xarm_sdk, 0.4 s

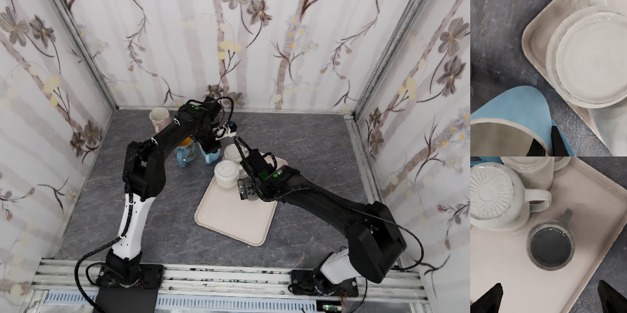R 279 -91 132, 46 13 -88, 28 -96 0, 92. L 453 72 90, 13 -20 -97, -87 -49 -1, 7. Camera -142 -36 921, 56 2 -83, 4 -100 0
right.set_servo_cartesian([279.2, -90.5, 131.8, 179.7, -28.4, 16.4])
right.set_gripper_position(840)
left.set_servo_cartesian([452.7, 71.7, 90.0, -179.3, -13.6, -60.9])
left.set_gripper_position(66)

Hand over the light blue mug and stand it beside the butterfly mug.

right.set_servo_cartesian([302.8, -81.9, 117.1, 181.2, -32.7, 13.7])
right.set_gripper_position(850)
left.set_servo_cartesian([459.6, 60.1, 109.5, -177.5, -17.4, -62.3])
left.set_gripper_position(331)
